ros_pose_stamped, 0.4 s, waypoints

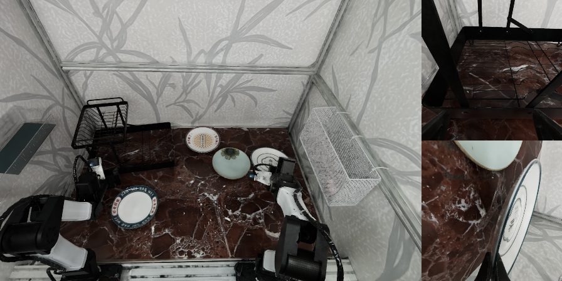R 356 -391 114, 69 -14 -71, 70 -13 70, 5. L 385 348 90, 92 15 -37, 18 -98 4, 95. Camera -136 -85 902, 66 -3 -75, -2 -100 3
right_pose: {position: {x: 0.3561, y: -0.3905, z: 0.1138}, orientation: {x: 0.714, y: 0.588, z: 0.240, w: 0.296}}
right_gripper: {position: 0.0049}
left_pose: {position: {x: 0.3855, y: 0.3478, z: 0.0899}, orientation: {x: -0.824, y: -0.085, z: -0.560, w: 0.034}}
left_gripper: {position: 0.0948}

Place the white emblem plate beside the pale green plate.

right_pose: {position: {x: 0.4089, y: -0.4451, z: 0.1248}, orientation: {x: 0.614, y: 0.635, z: 0.320, w: 0.341}}
right_gripper: {position: 0.0000}
left_pose: {position: {x: 0.3855, y: 0.3479, z: 0.0901}, orientation: {x: -0.824, y: -0.085, z: -0.560, w: 0.034}}
